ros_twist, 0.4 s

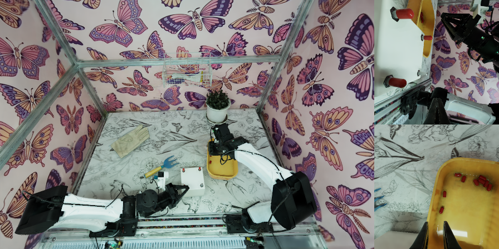R 320 -174 144, 49 17 -85, 7 -99 -15, 20. L 113 -27 169, 48 -85 -22, 11 -20 97, 0. Camera -134 -38 874, 65 0 -76, -2 -100 -2

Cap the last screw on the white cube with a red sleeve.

right_twist: {linear: {x: 0.035, y: -0.025, z: -0.039}, angular: {x: -0.13, y: 0.25, z: -0.31}}
right_gripper: {position: 0.019}
left_twist: {linear: {x: 0.000, y: 0.000, z: 0.000}, angular: {x: 0.00, y: 0.00, z: 0.00}}
left_gripper: {position: 0.000}
